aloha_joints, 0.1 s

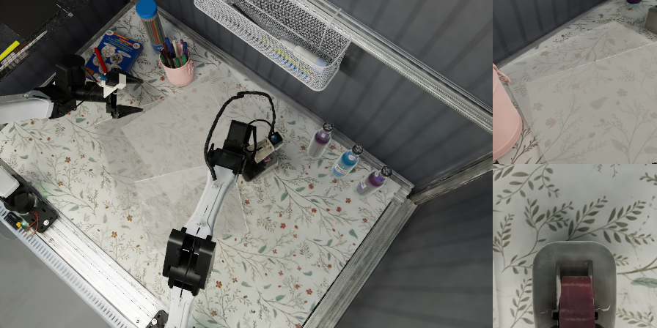R joints 20 132 111 -45 21 37, 526 -167 69, 47 -19 -86, -36 -93 1, 16. L joints 6 103 51 22 48 29, 451 231 123, 65 -68 -34, -74 -66 -10, 84. Camera 244 -343 1120, 23 18 -96, 62 -78 0
[0.112, 1.801, 0.892, 0.384, 0.841, 0.506, 0.91, 0.353, 2.307, 1.939, -0.781, 0.366, 0.654, 0.18]

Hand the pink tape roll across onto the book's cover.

[0.030, 1.741, 1.007, 0.005, 0.884, 0.655, 0.91, 0.353, 2.295, 2.006, -0.857, 0.366, 0.652, 0.00]
